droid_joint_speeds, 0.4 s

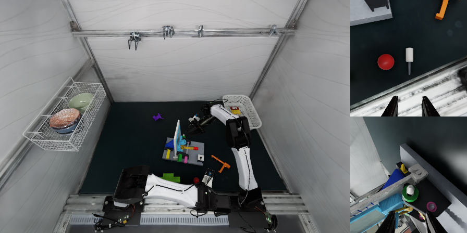R joints 17 139 115 -80 -58 3, 372 -47 97, -35 78 -52, -9 -58 -81, 35. L joints -96 110 80 -50 -27 -69, 42 -96 81, 45 -20 -87, -39 -92 1, 31. Camera -134 37 862, 65 1 -76, 0 -100 -1

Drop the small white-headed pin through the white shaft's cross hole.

[0.00, 0.00, 0.00, 0.00, 0.00, 0.00, 0.64, 0.00, 0.01, 0.02, -0.02, 0.00, -0.01, 0.67]
